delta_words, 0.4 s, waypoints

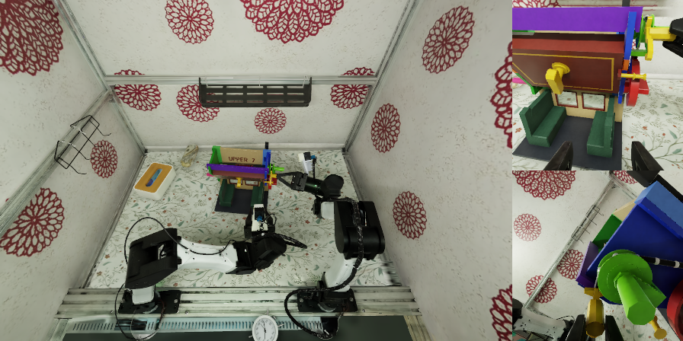R 88 626 491, -96 -10 27, 7 82 57, 13. L 5 692 385, -4 8 100, 100 0 5, 45. Camera 879, 0 77 64, 100 0 0

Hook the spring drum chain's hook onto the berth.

R right 1 down 21 near 1 tipaway 13 tipright 5 close 2 L right 0 open 1
